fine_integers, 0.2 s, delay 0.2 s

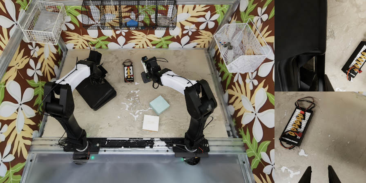R 415 -63 109, 59 25 -77, 41 -91 1, 30. L 402 219 102, 36 -8 -93, 63 -71 31, 13. Camera -170 -22 928, 49 2 -87, 1 -100 -2
41476,-6332,10882,-27741,-6033,-10033,3006,40152,21894,10172,26841,10693,4566,1255

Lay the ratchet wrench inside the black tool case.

40998,-6268,10985,-27591,-6265,-9881,3112,40862,22037,7199,28945,11459,4277,0
